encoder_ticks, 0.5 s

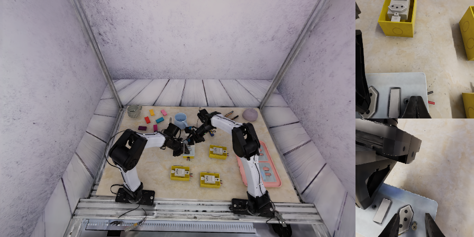R joints 31 132 103 -57 -48 -81, 334 34 73, -30 67 -68, 92 39 -2, 30. L joints -29 99 49 -13 39 49, 261 39 62, 1 -72 -69, -100 -2 0, 0. Camera -186 57 890, 65 6 -76, 9 -100 0
2405,3547,3222,1398,1500,1132,30,1718,3170,2605,1905,2489,2601,0

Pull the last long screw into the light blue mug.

2406,3547,3221,1414,1510,1143,30,1720,3174,2599,1903,2475,2597,0
